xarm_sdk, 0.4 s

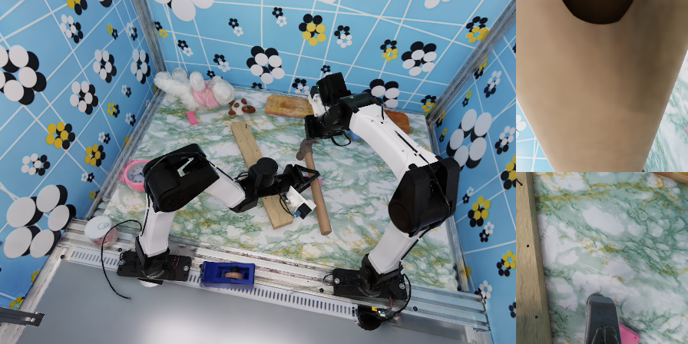R 390 -124 194, 43 21 -88, 28 -95 -9, 1. L 270 -133 128, 38 -91 -16, -4 16 -99, 35. Camera -193 13 851, 54 2 -84, 8 -100 2
right.set_servo_cartesian([390.4, -124.2, 193.5, -174.2, -28.4, 13.9])
right.set_gripper_position(10)
left.set_servo_cartesian([270.2, -133.5, 128.2, -99.3, 1.4, -157.4])
left.set_gripper_position(328)

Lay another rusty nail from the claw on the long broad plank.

right.set_servo_cartesian([376.7, -127.7, 219.4, -173.5, -41.2, 11.5])
right.set_gripper_position(0)
left.set_servo_cartesian([272.7, -134.8, 136.7, -98.0, 1.4, -156.4])
left.set_gripper_position(116)
